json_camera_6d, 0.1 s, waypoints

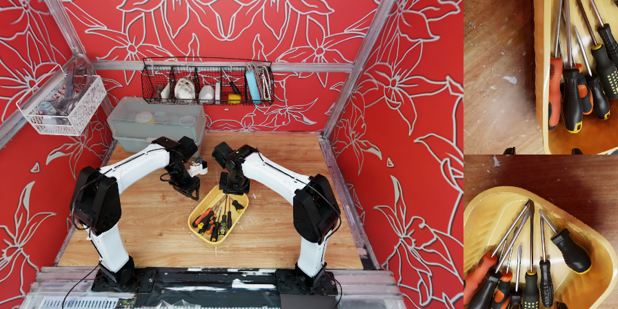R 1 143 830, -12 54 83, 99 15 5, 21. L -149 157 827, 27 75 61, 78 21 -59, 36. Camera 850, 1 -66 -75
{"right": {"position": [0.001, 0.143, 0.830], "rotation": [0.095, -0.831, 0.548, 0.988, 0.145, 0.048], "gripper": 0.021}, "left": {"position": [-0.149, 0.157, 0.827], "rotation": [0.567, -0.634, 0.525, 0.779, 0.206, -0.593], "gripper": 0.036}}

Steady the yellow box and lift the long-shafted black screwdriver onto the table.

{"right": {"position": [0.003, 0.147, 0.831], "rotation": [0.094, -0.822, 0.562, 0.990, 0.138, 0.037], "gripper": 0.021}, "left": {"position": [-0.150, 0.166, 0.824], "rotation": [0.565, -0.604, 0.562, 0.784, 0.182, -0.594], "gripper": 0.035}}
